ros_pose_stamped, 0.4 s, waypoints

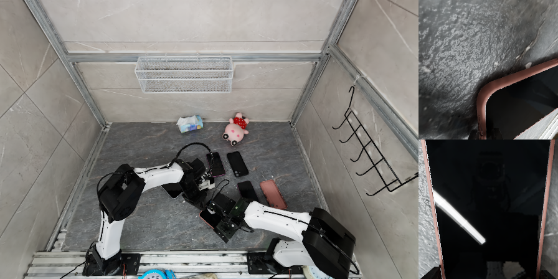R 126 -133 25, 9 12 -99, 74 -67 -2, 72. L 210 -29 22, -37 -39 -84, -54 -64 54, 12. Camera -117 -57 888, 64 -1 -77, -1 -100 0
right_pose: {position: {x: 0.1264, y: -0.1333, z: 0.0246}, orientation: {x: -0.913, y: -0.402, z: -0.066, w: 0.038}}
right_gripper: {position: 0.0717}
left_pose: {position: {x: 0.2102, y: -0.0285, z: 0.0224}, orientation: {x: 0.900, y: -0.333, z: -0.112, w: 0.258}}
left_gripper: {position: 0.0119}

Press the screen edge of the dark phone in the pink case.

right_pose: {position: {x: 0.1249, y: -0.1434, z: 0.0106}, orientation: {x: -0.915, y: -0.399, z: -0.056, w: 0.015}}
right_gripper: {position: 0.0715}
left_pose: {position: {x: 0.2094, y: -0.0305, z: 0.0195}, orientation: {x: 0.899, y: -0.335, z: -0.113, w: 0.258}}
left_gripper: {position: 0.0112}
